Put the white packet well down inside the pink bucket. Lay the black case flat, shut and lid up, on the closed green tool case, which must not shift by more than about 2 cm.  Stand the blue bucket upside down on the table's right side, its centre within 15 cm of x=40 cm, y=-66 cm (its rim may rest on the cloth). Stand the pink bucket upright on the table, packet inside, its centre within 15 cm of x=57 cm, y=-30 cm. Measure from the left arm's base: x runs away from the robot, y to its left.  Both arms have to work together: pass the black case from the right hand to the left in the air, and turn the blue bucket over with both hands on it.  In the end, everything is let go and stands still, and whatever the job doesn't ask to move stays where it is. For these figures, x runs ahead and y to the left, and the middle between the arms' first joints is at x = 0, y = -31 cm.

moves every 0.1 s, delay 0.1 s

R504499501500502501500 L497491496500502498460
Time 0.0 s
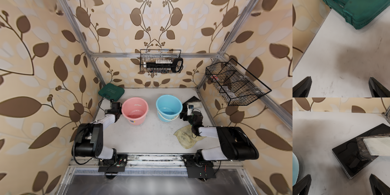C551 R588691358498546589600499503094 L418688357453568556587525543093

R507498501499504502500 L494481491501504496460
R514497503499508504500 L493468486501507494475
R519495504498512506500 L493459483502508493495
R522491506499514506500 L497460481500510492500
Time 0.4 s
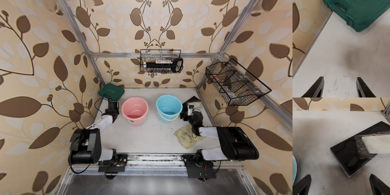C551 R590691357501548588600501498094 L415679354458568560589519541050

R523488508499516507500 L506460483498512492500
R524487507499517507500 L512459484498512492500
R524488507499517508500 L517459485499512492500
R523490506498518508500 L521462485498511492500
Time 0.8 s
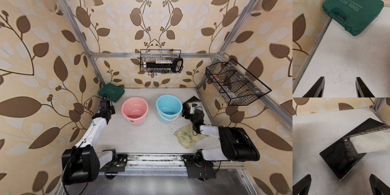C551 R596689360510550586599507484094 L417666350469570564594511533050

R522491506498518507500 L525464485498510492500
R521491506498518507500 L528464486498509493500
R520491506497519507500 L535470487498509493500
R520493506497520507500 L542476489499508493500
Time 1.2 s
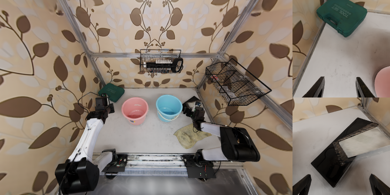C551 R601687362520552583594513469094 L423654347479572567597506524050

R518495506496519507500 L542482490499506493500
R516498505496519507500 L542491491499504494500
R515501504494519507500 L540497494500503494500
R515501503494519507500 L537500495501501496500
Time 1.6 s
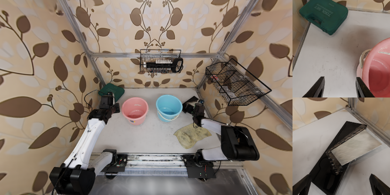C551 R606684365530555578587519454094 L439652346491574567599500513050

R514499505494521507500 L530502497501499497500
R514498506494523508500 L524505498501498498500
R514499506493525508500 L511505499500496499500
R514500505493526508500 L502504500500496499500
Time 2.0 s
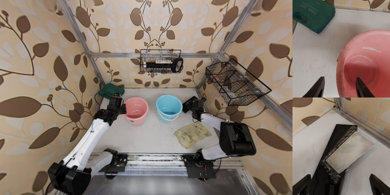C551 R610682370539560569574524437094 L450653344496574567600497509050

R513503503492527508500 L497501501501496500500
R512505501491527508500 L497500501501497500500
R510508499491527507500 L497500501501497500500
R508509497491528507500 L497500501501497500500
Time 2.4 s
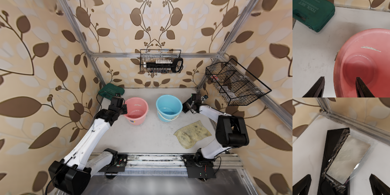C551 R613681375548567556555527421094 L450654345495574567599497512050

R505513496491528506500 L498500501
R503515495491527504500
R502513491492521502500
R501512489492518501500
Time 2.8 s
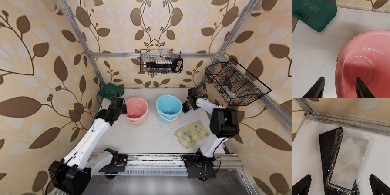C551 R613684379554573541532527409094 L449654345493574567599497514050

R501509489493515500500
R501507493494515499500
R500508493494513498500
R500508493494512498500
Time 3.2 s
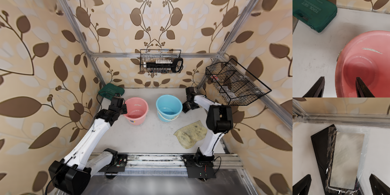C551 R613686379556576532519526405094 L449654345493574567599497514050

R500507492494511498500
R501504492494508497500
R501502491495506496500
R502500490495503496500
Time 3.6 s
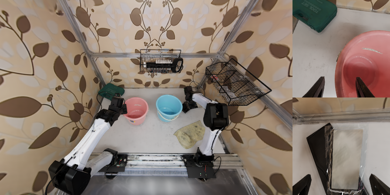C551 R612688380557577527511525404094 L449654345493574567599497514050

R502500491495502496500
R502500492495501496500
R502500493495501496500
R501500494496501496500
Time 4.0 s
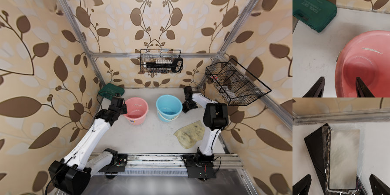C551 R613688378559577525511523403094 L449654345493574567599497514050

R501500496497501497500
R501500497
hold
hold
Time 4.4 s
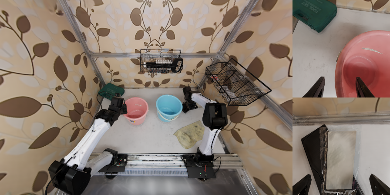C551 R613688377561576522510520403094 L449654345493574567599497514050

hold
hold
R501503502499500500500 L500503501
R503505503497500499500 L499506502
R506512504493502498500 L498512504
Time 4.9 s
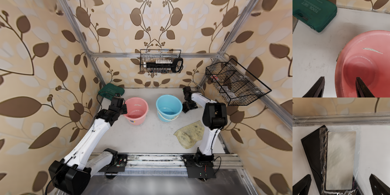C551 R613688378561576522510519402094 L449654345493574567599497514050

R509515502491502496500 L498515505
R510516500490503496500 L499514506
R510514496490503496500 L499510507
R510509497491503497500 L498505508
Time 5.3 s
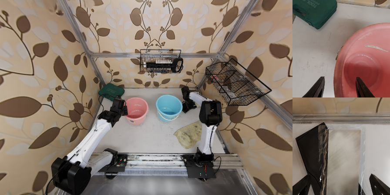C551 R614694380564575515510511401094 L449660345493575566599498514050

R509507497493502497500 L498504508
R510507496493502497500 L498505507
R510507494493503497500 L498504505
R509506495494503498500 L498504505
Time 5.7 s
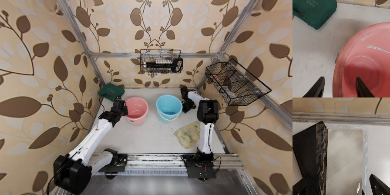C551 R615696381566574510509505401094 L449663346493574566599497514050

R509506495494503498500 L498502504
R509504494495502499500 L498501504
R508503494496502499500 L498501503
R508502493497502499500 L498500503
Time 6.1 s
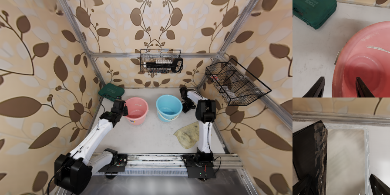C551 R615697381567574507508502400094 L449663347493574567599497514050

R507502495498502499500 L498501502
R507502496 L498500502
R506502496 L498500502
R505502496498501500460 L498499502501501500460
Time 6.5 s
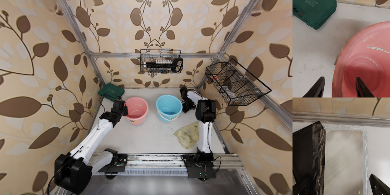C551 R616697381568573505507501400094 L449663347493574567599497514050

R503501497499500500460 L498500502500501500460
R501500499499500500475 L499500501500501500469
R500500499499500500489 L499500501500500500483
R500500500499500500489 L499500500500500501483
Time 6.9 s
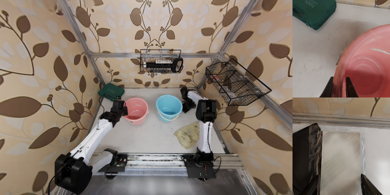C551 R617697380568573504506500400063 L448663347494574567599496513018

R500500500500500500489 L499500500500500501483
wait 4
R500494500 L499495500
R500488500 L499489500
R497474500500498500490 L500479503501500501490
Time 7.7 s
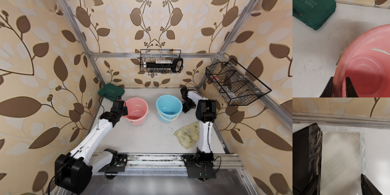C551 R617697380568573504506499400063 L448663347494574567599497513018

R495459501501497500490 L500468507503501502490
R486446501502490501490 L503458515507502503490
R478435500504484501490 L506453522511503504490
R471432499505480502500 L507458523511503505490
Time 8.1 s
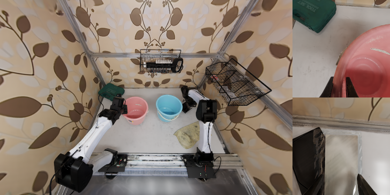C551 R617688380568573506511498401052 L448657350492573568599502510018

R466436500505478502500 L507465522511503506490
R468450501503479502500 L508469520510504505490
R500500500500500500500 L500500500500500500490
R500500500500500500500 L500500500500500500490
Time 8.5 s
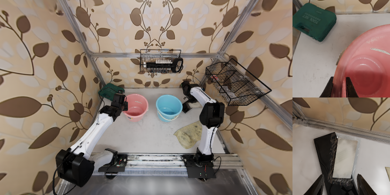C551 R609672380566572520527502404052 L448654354489571570599509506018

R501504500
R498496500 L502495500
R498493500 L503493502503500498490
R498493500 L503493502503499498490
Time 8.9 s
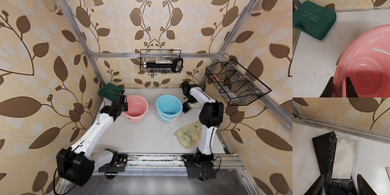C551 R610675380567572518525501403052 L448655353489572568599510506018

R499497500502501500540 L503493502503499498490
R500501500502502500540 L503493502503499497490
R503512500501506500524 L502493502503499497490
R505523500500510500500 L502493502503499497490
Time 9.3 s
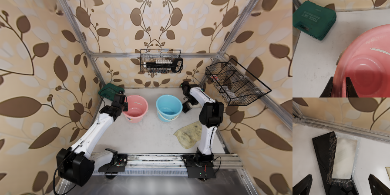C551 R610675380567572518524502403092 L448655353489572568599510506018

R507533501499512500500 L502493502503499498490
R508539501499513500500 L502493502503499498490
R508528499500510500500 L501493502
R510521500501508500500 L501494502
